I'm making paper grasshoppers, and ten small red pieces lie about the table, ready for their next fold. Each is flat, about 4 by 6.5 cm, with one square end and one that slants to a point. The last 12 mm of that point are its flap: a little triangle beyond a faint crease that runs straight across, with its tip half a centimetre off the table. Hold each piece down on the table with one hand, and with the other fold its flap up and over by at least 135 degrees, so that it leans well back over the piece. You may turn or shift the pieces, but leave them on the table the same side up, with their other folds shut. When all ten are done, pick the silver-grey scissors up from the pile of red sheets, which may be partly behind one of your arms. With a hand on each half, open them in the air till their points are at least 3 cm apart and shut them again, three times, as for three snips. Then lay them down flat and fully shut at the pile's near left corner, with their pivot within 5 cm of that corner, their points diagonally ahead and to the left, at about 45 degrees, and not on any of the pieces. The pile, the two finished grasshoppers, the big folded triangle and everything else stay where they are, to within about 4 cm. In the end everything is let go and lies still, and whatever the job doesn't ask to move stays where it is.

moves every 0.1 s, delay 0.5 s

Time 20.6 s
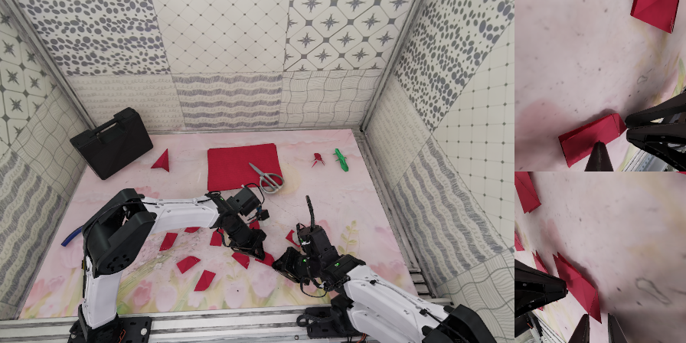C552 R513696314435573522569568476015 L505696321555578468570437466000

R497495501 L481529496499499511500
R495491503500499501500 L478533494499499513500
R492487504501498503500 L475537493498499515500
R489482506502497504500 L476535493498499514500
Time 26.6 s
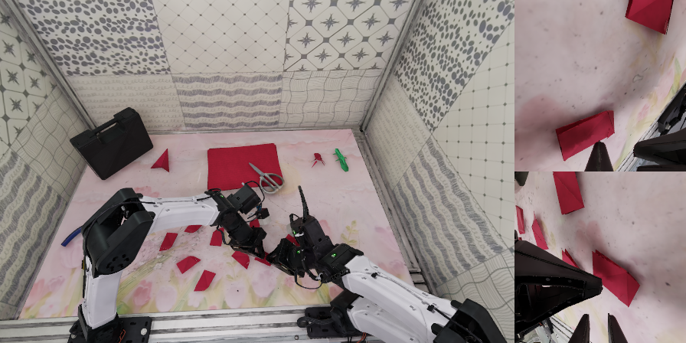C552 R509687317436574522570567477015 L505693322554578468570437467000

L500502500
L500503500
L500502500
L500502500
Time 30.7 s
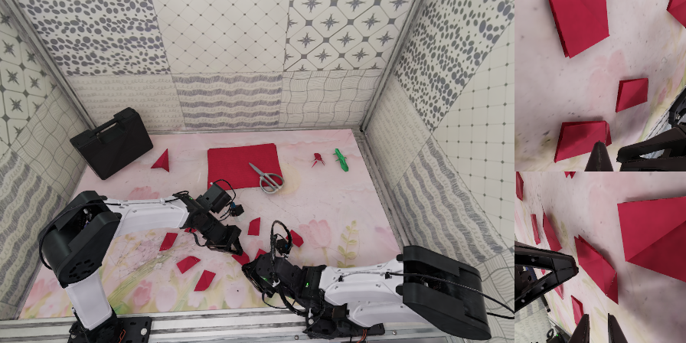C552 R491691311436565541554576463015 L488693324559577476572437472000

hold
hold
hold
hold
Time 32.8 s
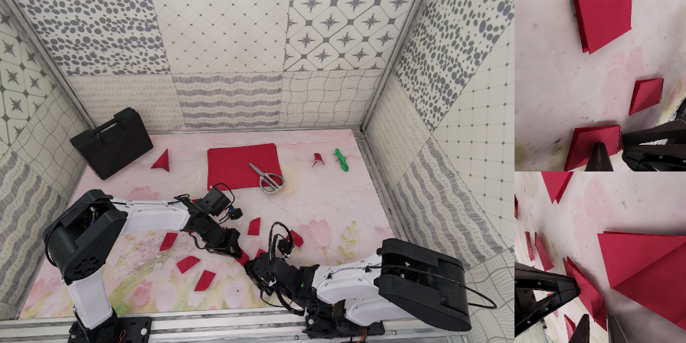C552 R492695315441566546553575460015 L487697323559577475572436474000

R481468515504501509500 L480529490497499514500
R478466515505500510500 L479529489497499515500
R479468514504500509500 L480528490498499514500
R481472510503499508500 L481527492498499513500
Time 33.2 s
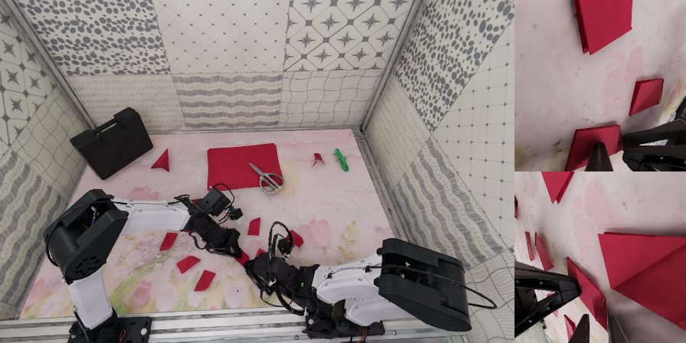C552 R492695315441566546553575461016 L487697323559576475572436474000

R492483500500498503500 L480527494499498514500
R502493491497497498500 L480527496499498514500
R508501487497497496500 L481526496499498513500
R511507485497497495500 L481525496499498513500
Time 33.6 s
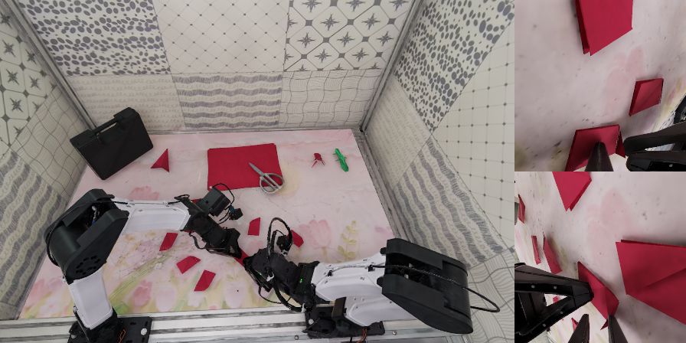C552 R492693317442566547553575460016 L487697323560576474572435474000

R512512485498498495500 L482525495499498513500
R513516485498498494500 L482525495499498513500
R511513488499499495500 L483524495499498513500
R509509491499500497500 L483524495499498513500
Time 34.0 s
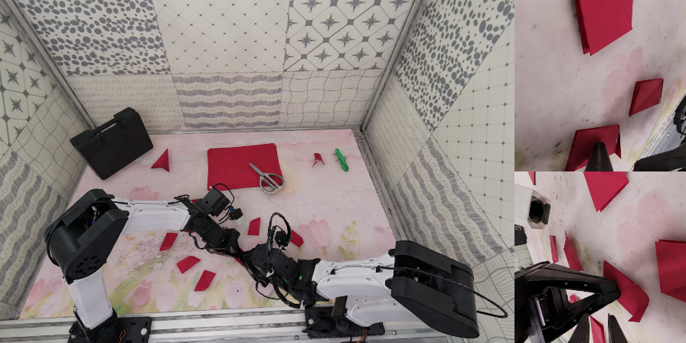C552 R490688319439562549549578462016 L487697323560576474571435474000

R506505493 L482524494499498513500
R504502495 L483523495499498512500
R501500496 L484522495499498512500
R498500497498500501484 L485522495499499511500
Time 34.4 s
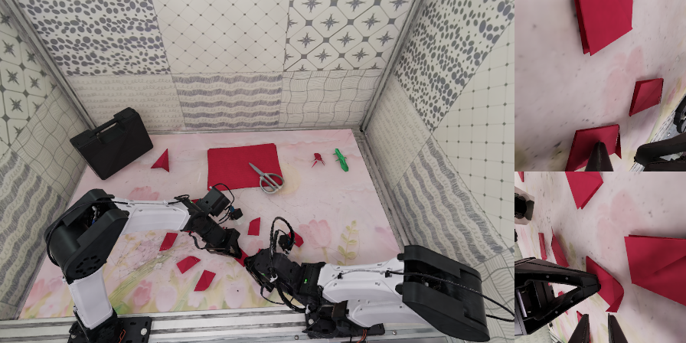C552 R493691316441565548553576462016 L487697323560576474571435474000

R495500498497499502484 L485521495499499511500
R493500499496499503495 L486520495500499511500
R492500499496499503500 L486520495499499511500
R492497498497499503500 L486520496499499511500
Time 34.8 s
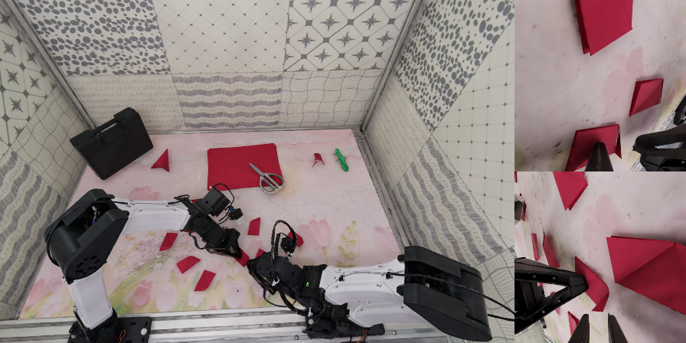C552 R495692315443566548555575462016 L487697323560576474571435474000

R492495498498499504500 L485520496499498511500
R492494498498499504500 L486520496500499511500
R493494498498499504500 L486520496500499511500
R493495498498499503500 L486520495499499511500
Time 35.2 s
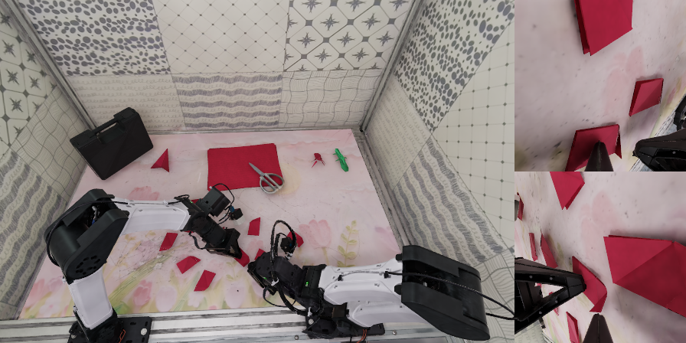C552 R495693315443567547555574462000 L487697323560576474571435474000

R494495499499499503500 L486520496499498511500
R495495500 L486520496499498511500
R496496500 L486520496499498511500
R498497501 L486520496499498511500
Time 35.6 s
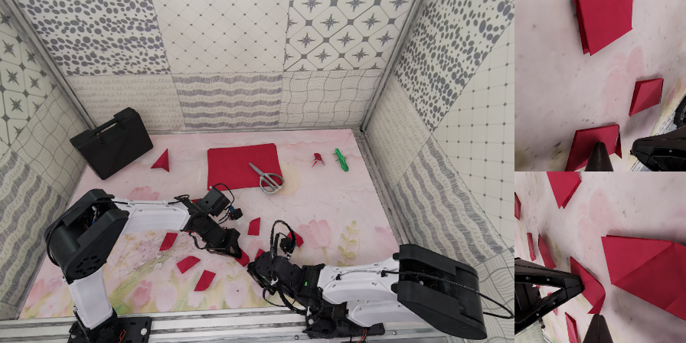C552 R494694315442567546555574461000 L487697323560576474571435474000

R498497501 L486520496499499511500
L486520496499499511500
L486520496499499511500
L486520496500499511500
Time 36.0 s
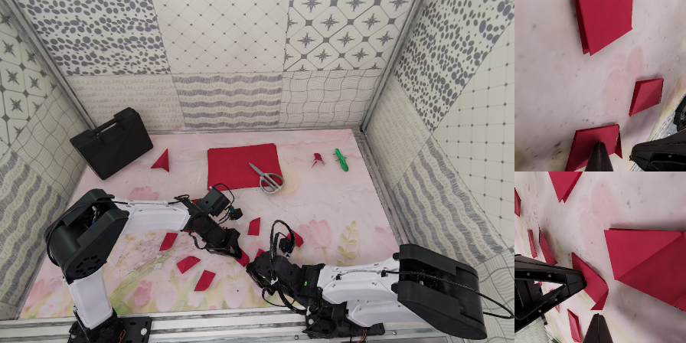C552 R493693314441567545554574460000 L487697323560576474571435474000

R499502502 L483523495499498512500
R497504504 L480527494499498514500
R496505506 L479529492498498515500
R495506507 L477531491498498516500
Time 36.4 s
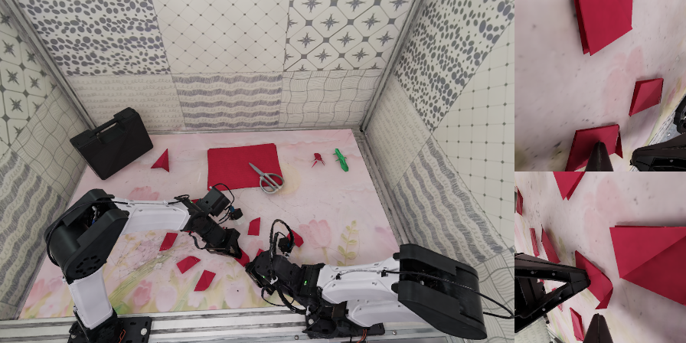C552 R493692314440567545553575460000 L487697323560576474571435474000

R495504506 L479529492498498515500
R495503505 L480527493498498514500
R496505504 L479528492498498515500
R497507503500499498500 L478530491498498516500
R500509501499499497500 L479528491498498515500
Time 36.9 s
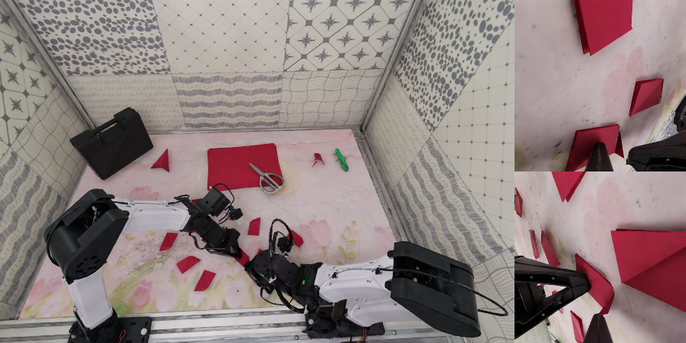C552 R492693315440566545553575460000 L487697323560576474571435474000

R502512499499498496500 L480527493498498514500
R504514498498498495500 L478528493498498515500
R506516496498498494500 L477530492498498516500
R507514496498498494500 L479528492498498515500
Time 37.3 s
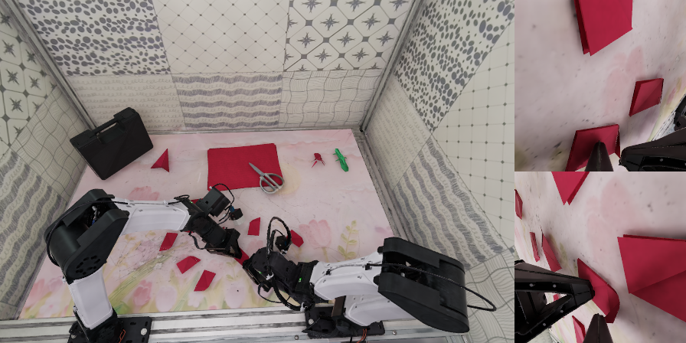C552 R490694317440566545552575459000 L487697323560576474571435474000

R507513496498498494500 L480527492498498514500
R504500499500499497500 L484522495499498512500
R501489501501500499500 L488518498500498510500
R501488501 L488518498500498509500
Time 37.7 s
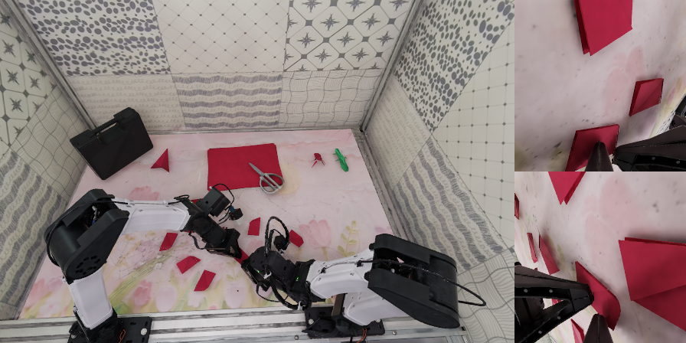C552 R489695317440567545552575459000 L487697323560576474571435474000

R500480500501500499516 L494496500501499505500
R503479497500500496516 L500474501501500501500
R506487497499500495513 L501475501
R508497497499500494500 L501477502
R511512495498500492500 L502483503503500500500
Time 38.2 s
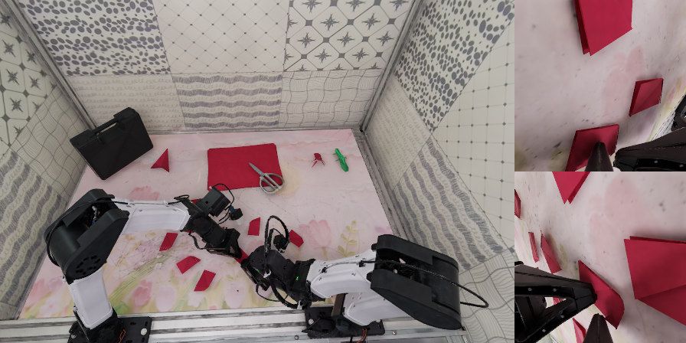C552 R489693317439565545552576460000 L487697323560576474571435474000

R510515495498500492500 L501487502503500501500
R508512497499500494500 L502488503504500500500
R507510497499500495500 L503487504504500500500
R505508498499500496500 L503488505504499499500
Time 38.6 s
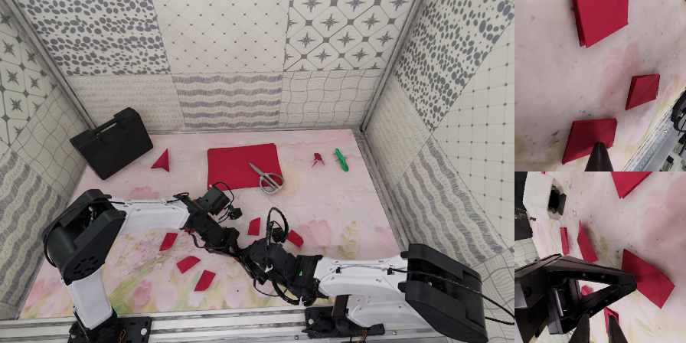C552 R487682319436561546548579461015 L487695323559576473572435475000

R504507498500500496500 L502492504503499500500
R503505499 L501498501
R502503499
L501502499
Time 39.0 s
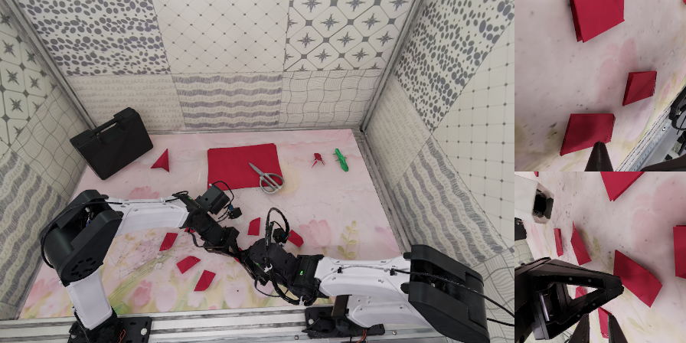C552 R488684318438564546550577460015 L486694322558577473573436475000

hold
hold
hold
hold
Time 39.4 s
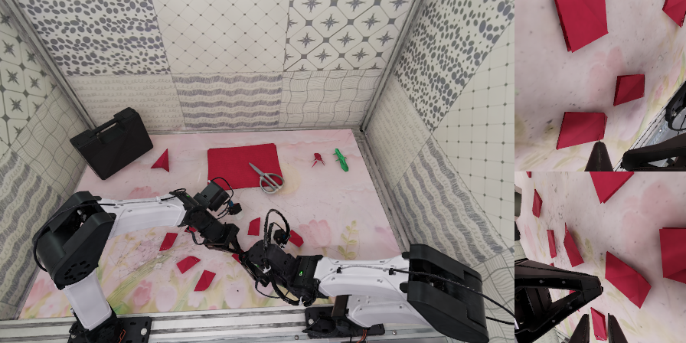C552 R489686318440566545553575460015 L487691324559577476572437473000

hold
R494499508499496500484 L492499509499498499516
R488497517499492499484 L484497519499495498516
R480494526499487499495 L475494528499493497512
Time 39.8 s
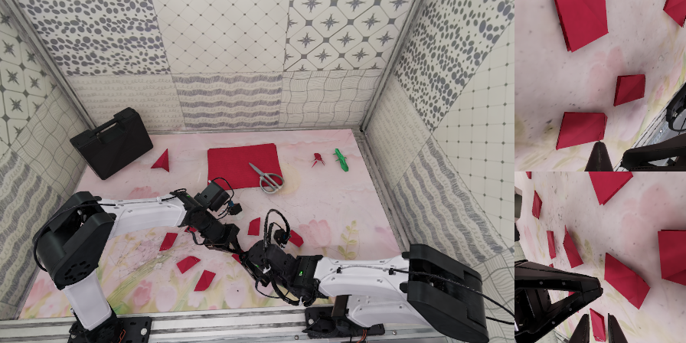C552 R489686318441566546553575460015 L487691324558578476573437473000

R471485531500484501500 L470492534500491496500
R468482528500481502500 L471490531500493495500
R468484527500480502500 L472488529500494494500
R471488527499479501500 L472487528500494494500
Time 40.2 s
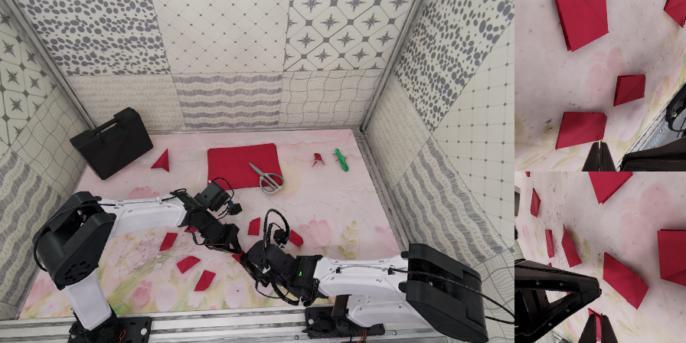C552 R489687318442568545555573461002 L486691324558578476573437474009

R474491525499480500500 L473487528500494494500
R474492526498480500500 L472488528501494494500
R474493527498479499500 L472490527500494493500
R476494526498480499500 L473492525500495494500
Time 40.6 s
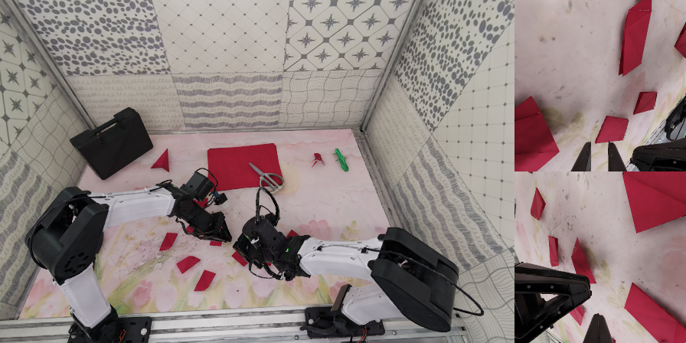C552 R483686328440570538561571466000 L477691335561577483576437484015

R477496527498480499500 L472495526499494494500
R478498526497480499500 L472499526499494494500
R480500525497481499500 L474503523498494494500
R480501526497481499500 L472506522497494494500
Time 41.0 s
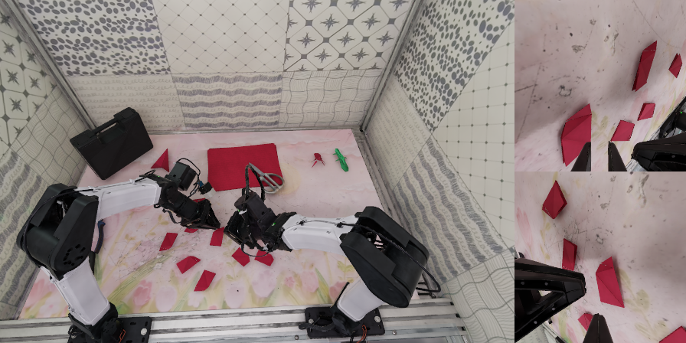C552 R475684338436572528568569475000 L467688345565575490575434491015

R480503527497481499500 L472505524498494494500
R481502526496482499500 L474505523498494494500
R482504526496482499500 L474505523499493494500
R484505525495482498500 L475506522498493494500
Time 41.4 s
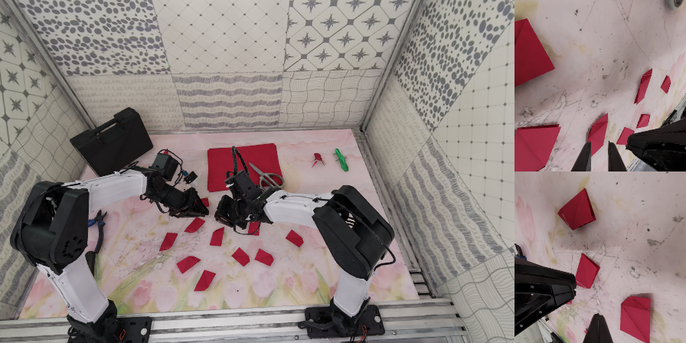C552 R468684348435574518572568486000 L459686353568573497573432496015

R484506525495482498500 L475507522499494494500
R487507520494484498500 L477507521499494494500
R492507513494486498500 L481506515499496494500
R497506506493489499500 L487505510499497495500
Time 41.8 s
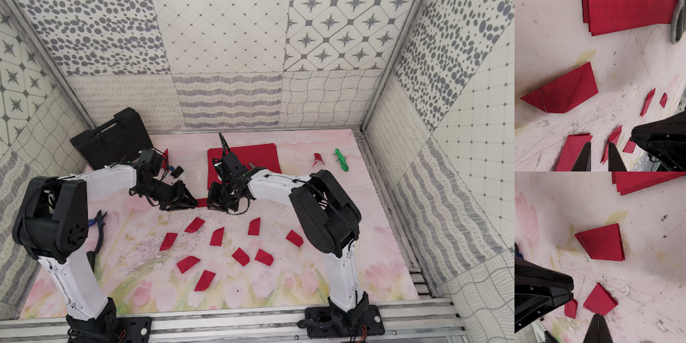C552 R459685360435576506576565499000 L448687363570571504571430505015

R501507499494493500500 L495508505500499495500
R504509496494496501500 L500512502499500496500
R504509495494498501500 L503514500499501496500
R502510497495498502500 L503516499499501497500
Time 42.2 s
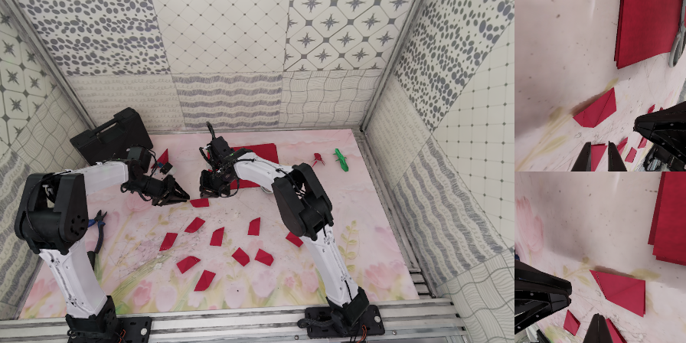C552 R452686371437577497577563511000 L440689370571569510568428511015

R502510497495499502500 L503512498499501497500
R502510498495499502500 L503512498499500497500
R502510498495500502500 L503514497498500497500
R502511499496500502500 L504515496498500497500
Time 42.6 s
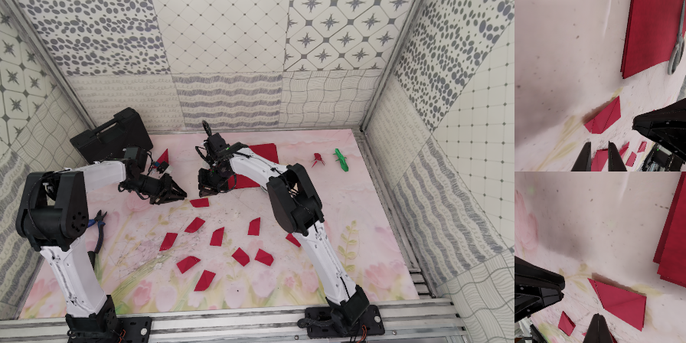C552 R451688372439579492577562515000 L438690372572568512567427513015

R502511499496500502500 L504515494497500497500
R501511499496500502500 L504514493497501497500
R501508501496500503500 L504512493497501497500
R501507500496500503500 L503511493497501497500
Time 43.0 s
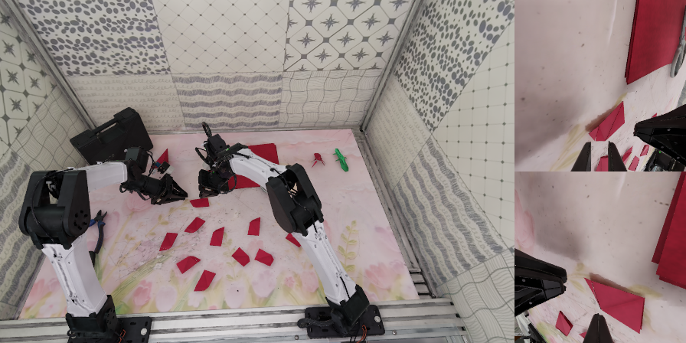C552 R451689372439579491577562516000 L438692373572568513567427512015

R501507500496500503500 L503510493497501497500
R501506500496500502500 L503509493497501497500
R501506500496500502500 L503509493497501497500
R501505500497500502500 L503509493497501497500
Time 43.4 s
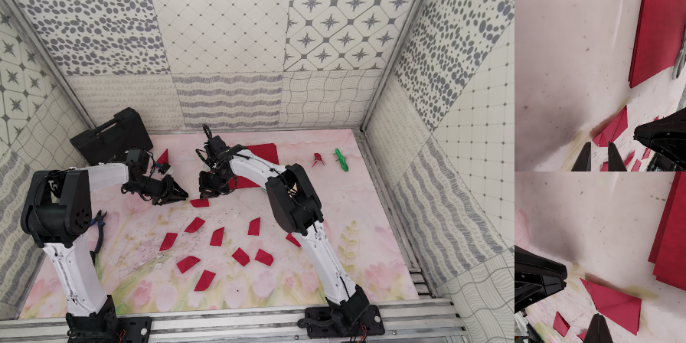C552 R451690372440579490578561515000 L438693374572568514567427512015

L503508493497501497500
R499498500 L502504495
R498498500
hold
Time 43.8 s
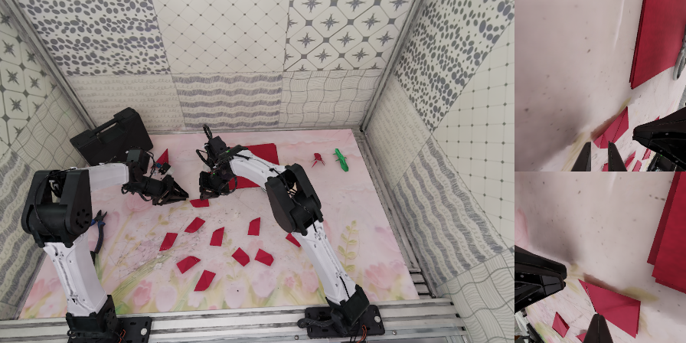C552 R451691371439579489577562515000 L438694374572568514567427512015

hold
hold
hold
R499500499 L500503500
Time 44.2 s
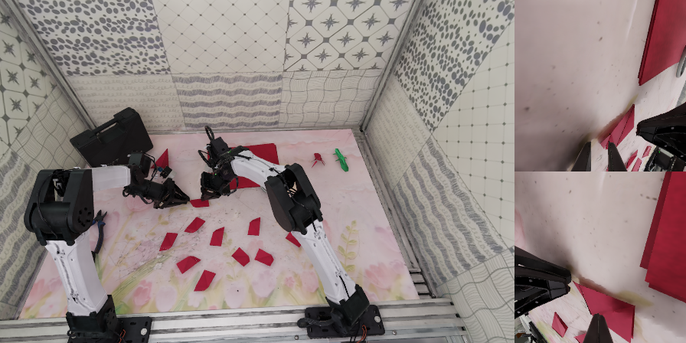C552 R452693372438577487576563513000 L439696372574567511565425514015

R498501498500502500500 L501505500
R499502498 L503506500
R500503499 L505506501500500501500
R500500500 L507505501
R499499501 L508505500
R500501500 L506504499
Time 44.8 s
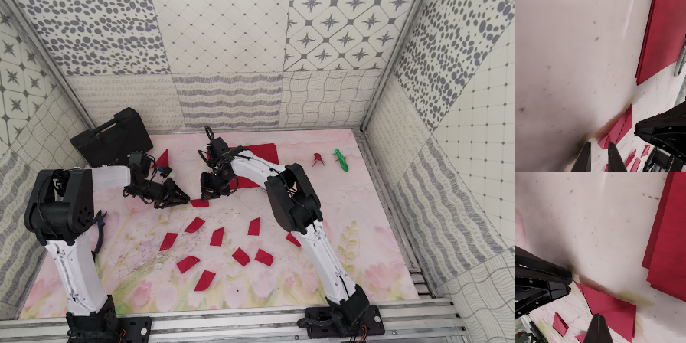C552 R452693372438577487576564513000 L439696372574566512565425513015

R500502500 L505504500
R500503500 L502504500498498502500
R500504500 L501504500498498502500
R507518495498502495500 L500501500
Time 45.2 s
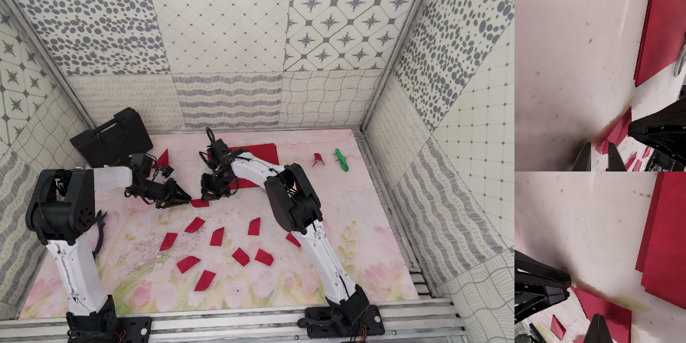C552 R452694372438577488576564512000 L441696373575565512564424511015

R513531491495502491500 L501499501499499501500
R515533490495502489500 L501498501
R516536489494502488500 L504493501500500500500
R518541486492502486500 L507488501501500499500
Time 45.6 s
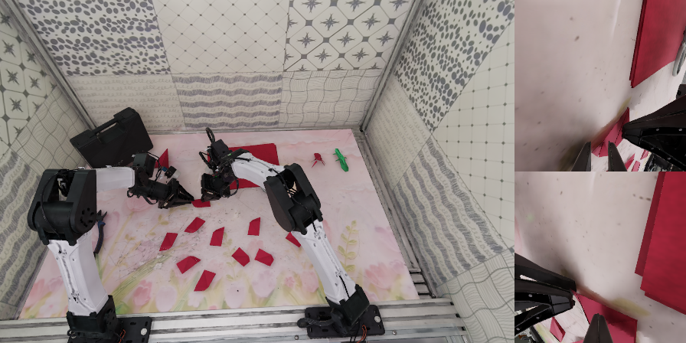C552 R451695372437577488576564512000 L442696372575565511564424511015

R517539486493502487500 L510483501502501498500
R514536487494502488500 L513478501503501497500
R514537487494502488500 L516475502504501497500
R514538486493502488500 L517472504504501497500
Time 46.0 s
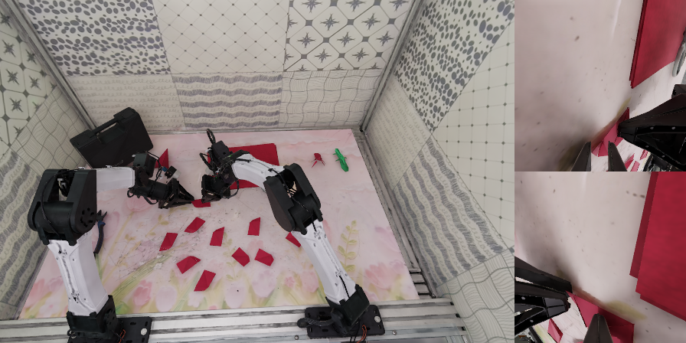C552 R452696372437577488576564512000 L443696372575565511564424512015

R514536486493502488500 L515472505505501497500
R513534487494501489500 L514472505505501498500
R515535488494502488500 L506471505504500499500
R517535489494502488500 L499470504504499501500
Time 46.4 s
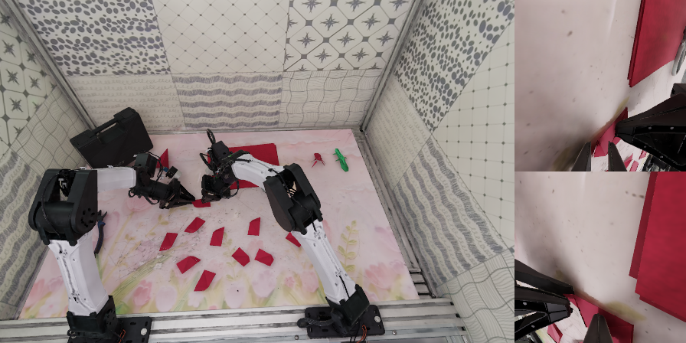C552 R452696372437577488576564512000 L444696372575565511564424512015

R516534489494502488500 L494477502502499499500
R516533489494502489500 L490485501500498498500
R515532489494502489500 L487494500498498498500
R515532489495502489500 L486498499497498498500
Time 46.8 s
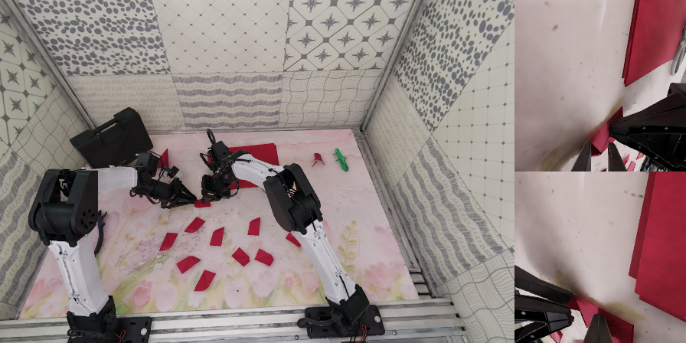C552 R452696372437577488576564511000 L445695372575565510564424513015

R515531489494502489500 L485501498497498498500
R515531489494502489500 L488503498497499499500
R514530490495502490500 L492503498
R513529491495502490500 L495503498
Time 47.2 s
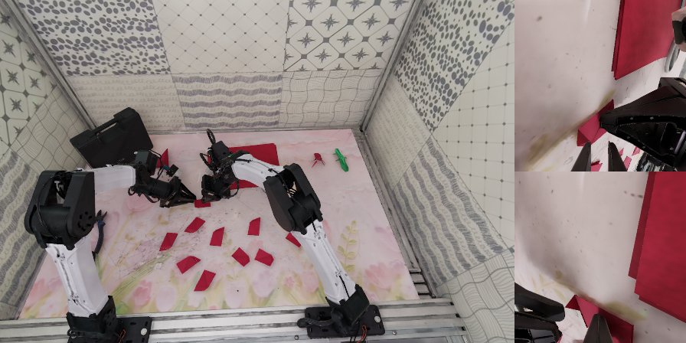C552 R452696372437577488576564511000 L445692371576565510563424513015

R513528491495502490500 L498502501501500501484
R512526491496502491500 L500503504503501503484
R512525491496502491500 L502504505505501504500
R512526491496502491500 L500504505504501504500
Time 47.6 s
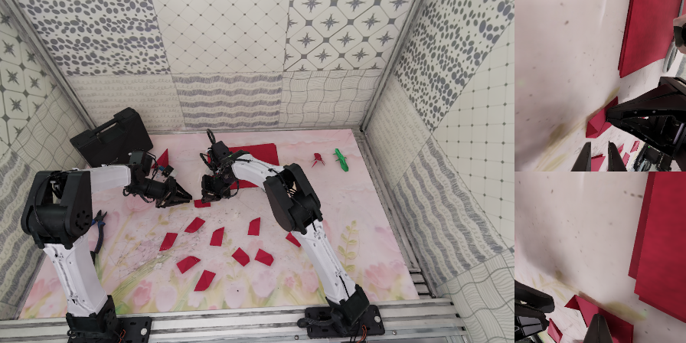C552 R452696372437577488576564511000 L442692371577564510562423516015

R512526491496502491500 L499504504503500504500
R512526491496502491500 L498504503502500504500
R512526491496502491500 L498504502501500504500
R512525491496501491500 L497504502501500504500
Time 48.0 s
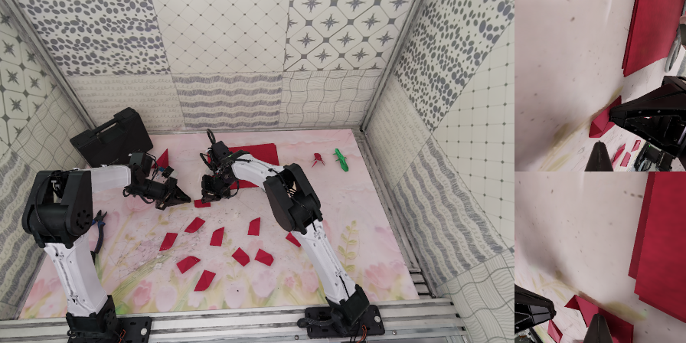C552 R452696372437577488576564511000 L442693371577563510562423515000

R512526491496501491500 L497504502501500504500
R512526491496502491500 L498503502501500503500
R512526491496502490500 L499502501
R512526491496501491500
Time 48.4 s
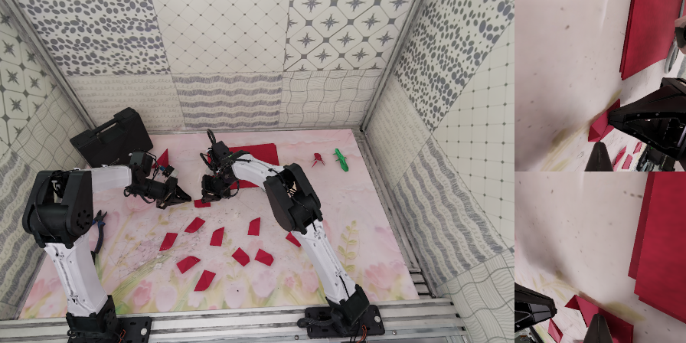C552 R452696372437577488576564511000 L442693371576564511562423513000

R512526491496501490500
R512526491496502490500
R512526491496502490500
R512526491496501490500
